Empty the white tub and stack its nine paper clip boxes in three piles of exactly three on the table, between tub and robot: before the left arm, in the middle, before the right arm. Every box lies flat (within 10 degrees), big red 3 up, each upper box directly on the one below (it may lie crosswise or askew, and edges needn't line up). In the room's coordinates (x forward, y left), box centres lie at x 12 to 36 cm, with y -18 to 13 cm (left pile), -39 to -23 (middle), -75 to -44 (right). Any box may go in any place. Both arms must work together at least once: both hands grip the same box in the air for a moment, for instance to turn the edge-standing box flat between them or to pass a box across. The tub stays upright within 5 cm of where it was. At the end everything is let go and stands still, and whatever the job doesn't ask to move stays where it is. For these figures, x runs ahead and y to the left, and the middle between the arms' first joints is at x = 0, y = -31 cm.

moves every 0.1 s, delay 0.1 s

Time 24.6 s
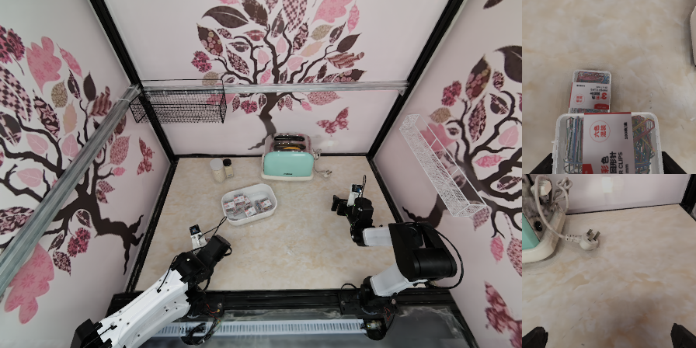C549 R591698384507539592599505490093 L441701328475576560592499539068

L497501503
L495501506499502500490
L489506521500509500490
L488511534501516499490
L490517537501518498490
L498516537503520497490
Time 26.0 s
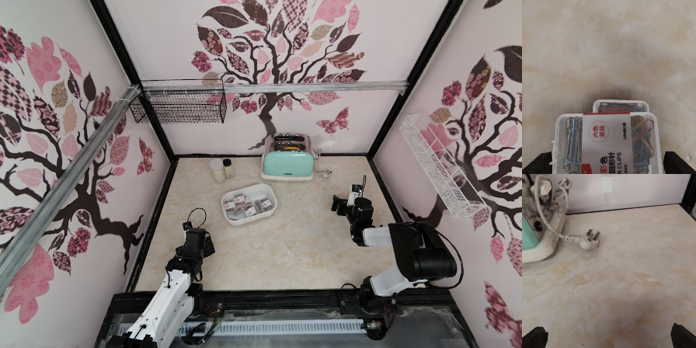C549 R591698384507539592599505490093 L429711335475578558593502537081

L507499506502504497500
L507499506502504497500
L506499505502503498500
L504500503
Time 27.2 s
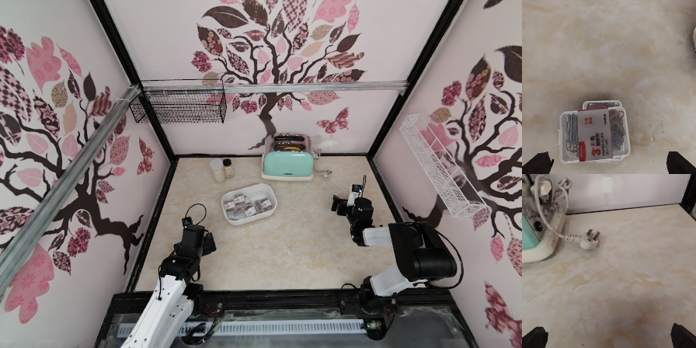C549 R591698384507539592599505490093 L433697334482576562595498531085

L510489512486512511500
L519493531482523514500
L526493545479533516500
L532492551478539515500
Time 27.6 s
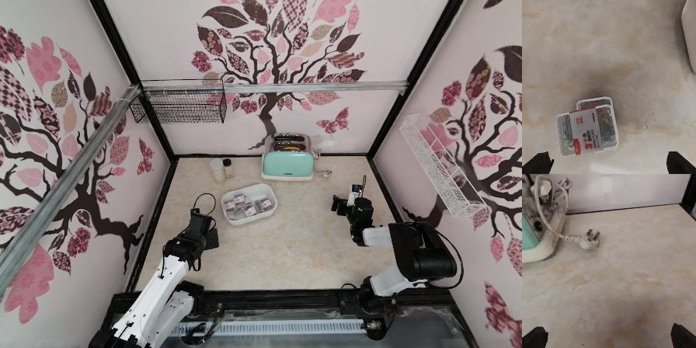C549 R591698384507539592599505490093 L438695338481585549598512517085

L535491552478543512500
L535492549477545510500
L534495543475546509500
L533498537473547508500
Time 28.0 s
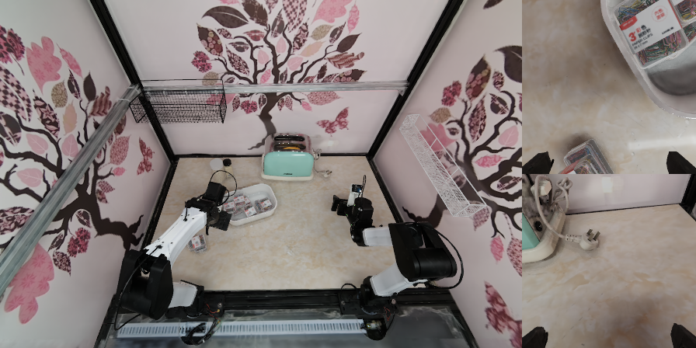C549 R591698384507539592599505490093 L448694358487593534594523473085

L532499533472548505500
L531498530471548503500
L527498523473544501500
L523498515474539500500
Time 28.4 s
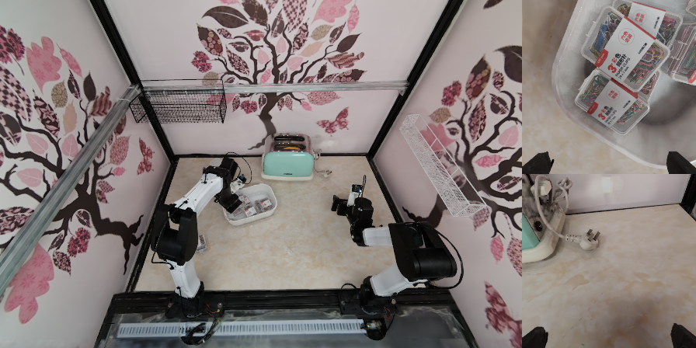C549 R591698384507539592599505490093 L459694377493598518570518431085

L515499504481526501500
L509499499488514501500
L503499489491506501500
L501498488493503501500
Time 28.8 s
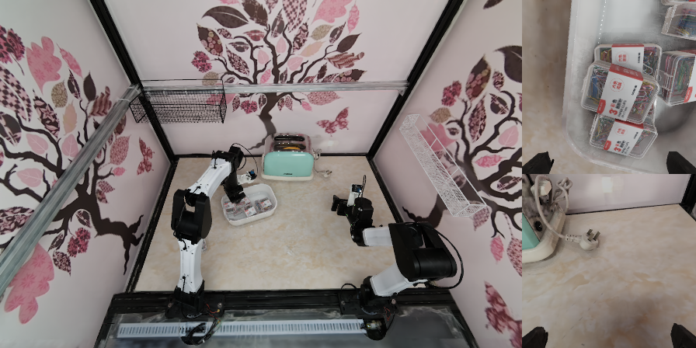C549 R591698384507539592599505490093 L464694385496600508551509414085

L501499488494501500500
L501500489494501500500
L501500490495500500500
L501500490495500500500
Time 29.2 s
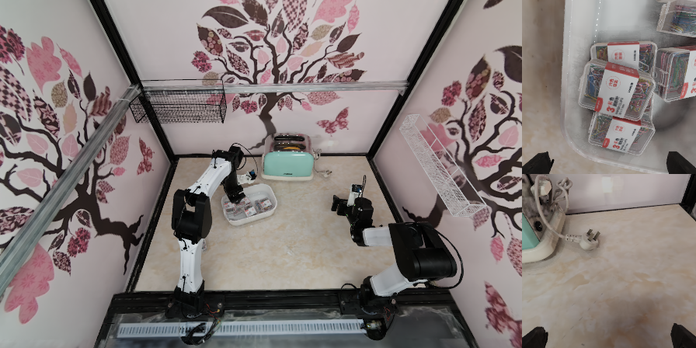C549 R591698384507539592599505490093 L464694385496600507549508413085

L501500492496500501500
L501500494497500500500
L501500497
L501500498
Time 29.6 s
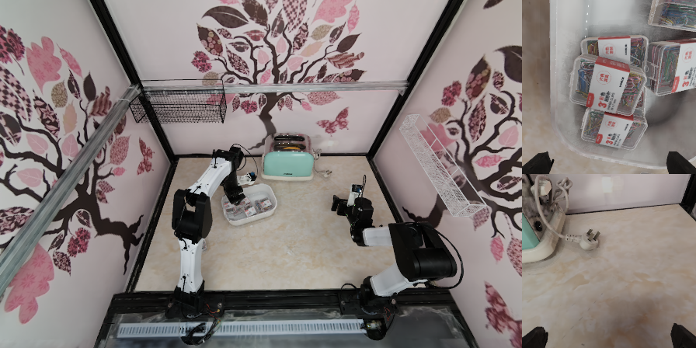C549 R591698384507539592599505490093 L464694383496600504549505413085

hold
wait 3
L499503500500503500500
L497506499500507500500
L494514498501518499500
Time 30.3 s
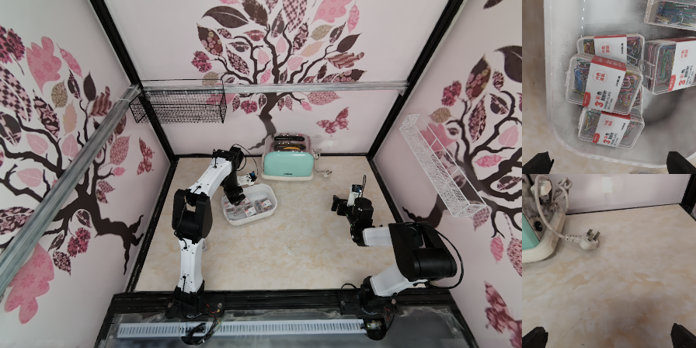C549 R591698384507539592599505490093 L464694382496600503548504412085

L491522497502527498500
L491522498503524498500
L492512503506516497500
L494500507507508497500
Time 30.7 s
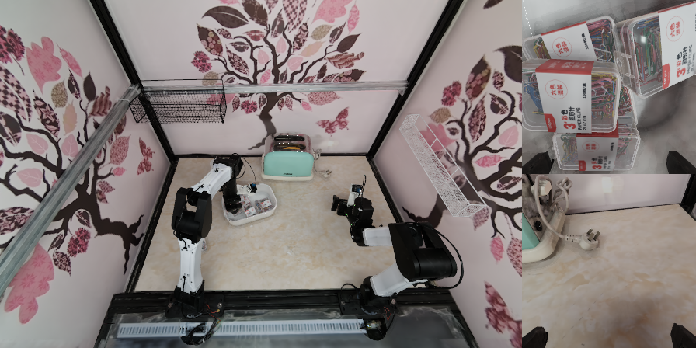C549 R591698384507539592599505490093 L462704378496600497530498404085

L496495505506503498500
L497492504505501498500
L497492502504500499500
L497491501504500499500
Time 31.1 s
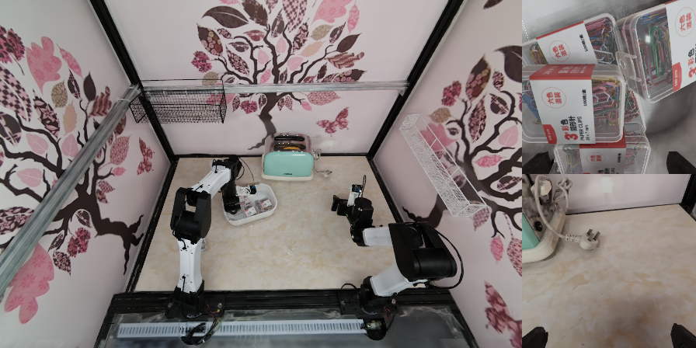C549 R591698384507539592599505490093 L462706379497600499525500403085

L496491501504500499500
L496491501504500499500
L496491501504500499500
L497491502503500499500
L498494502
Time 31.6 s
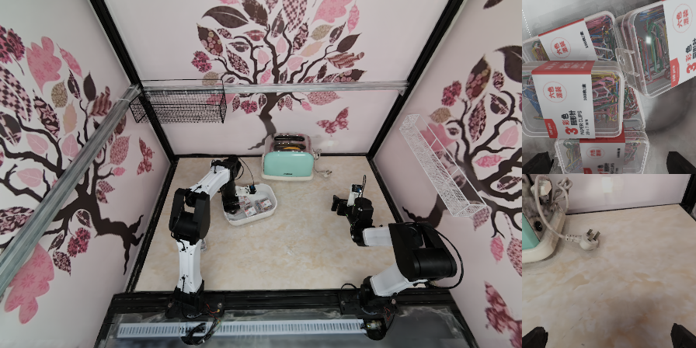C549 R591698384507539592599505490093 L462705379497600501525502403085

L499498501
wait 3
L500502500
L499503501
L499508502501499500500
L500514503
